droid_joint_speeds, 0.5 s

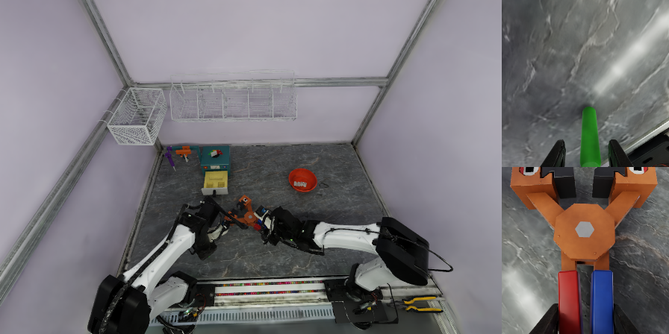R joints 56 88 41 -1 3 4, 225 10 57, 43 52 -74, 77 -64 0, 40. L joints -24 64 40 -65 0 25, 141 242 63, 0 1 -100, -77 -64 -1, 36. Camera -106 77 873, 63 -2 -78, -3 -100 0

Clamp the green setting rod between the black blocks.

[0.00, 0.06, -0.03, 0.07, 0.00, 0.00, 1.00, 0.00, 0.00, 0.00, 0.00, 0.00, 0.00, 0.63]
